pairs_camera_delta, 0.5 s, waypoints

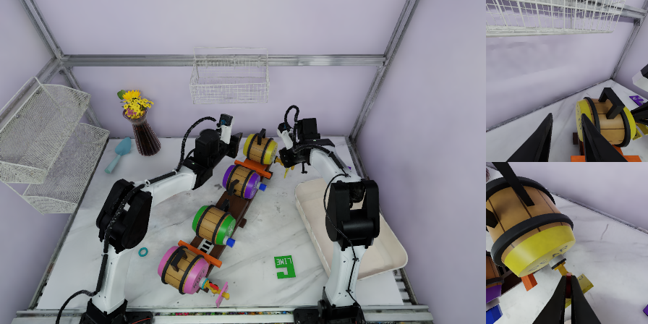R 154 -21 985, -29 7 95, 89 -36 30, 5. L -29 -101 947, 46 -55 70, 89 36 -30, 40. Camera 884, 0 -64 -77

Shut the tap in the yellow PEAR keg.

R: position x=+1 y=+1 z=-1 rotation rx=+0.6 ry=+14.8 rz=+17.3 grip=-5 | L: position x=+0 y=+0 z=+0 rotation rx=-0.1 ry=+0.0 rz=+0.0 grip=-1
